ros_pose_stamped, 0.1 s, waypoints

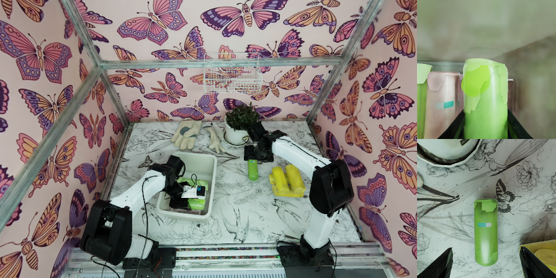R 395 -159 111, 34 -4 -94, -9 -100 1, 76. L 187 152 80, -14 -45 -88, -99 12 10, 41. Camera -118 72 883, 63 0 -77, -1 -100 -1
right_pose: {position: {x: 0.3950, y: -0.1585, z: 0.1109}, orientation: {x: 0.984, y: -0.044, z: 0.171, w: 0.013}}
right_gripper: {position: 0.0761}
left_pose: {position: {x: 0.1871, y: 0.1523, z: 0.0800}, orientation: {x: 0.653, y: -0.718, z: 0.123, w: 0.209}}
left_gripper: {position: 0.0415}

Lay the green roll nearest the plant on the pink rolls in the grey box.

right_pose: {position: {x: 0.3956, y: -0.1585, z: 0.1121}, orientation: {x: 0.984, y: -0.042, z: 0.170, w: 0.009}}
right_gripper: {position: 0.0762}
left_pose: {position: {x: 0.1842, y: 0.1542, z: 0.0766}, orientation: {x: 0.654, y: -0.717, z: 0.117, w: 0.212}}
left_gripper: {position: 0.0202}
